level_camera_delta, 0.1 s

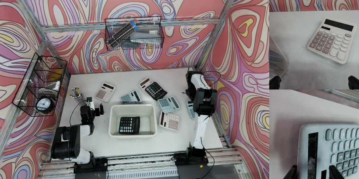R 414 950 534, 30 92 -24, 20 -31 -93, 41. L -312 917 491, -5 44 90, 100 2 5, 95. Camera 997, -2 83 56, 100 2 0

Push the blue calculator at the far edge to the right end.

R499498503500499500501 L500500500
